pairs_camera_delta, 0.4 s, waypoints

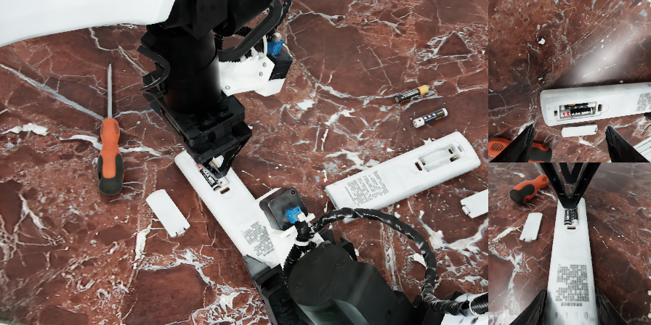R 30 98 727, -48 -32 82, 83 -48 30, 49. L -48 -18 749, 5 59 80, 56 65 -52, 72. Camera 700, 0 -49 -87

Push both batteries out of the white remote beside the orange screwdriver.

R: grip=-42 | L: position x=+1 y=-1 z=+2 rotation rx=-0.8 ry=+0.4 rz=-0.3 grip=+1
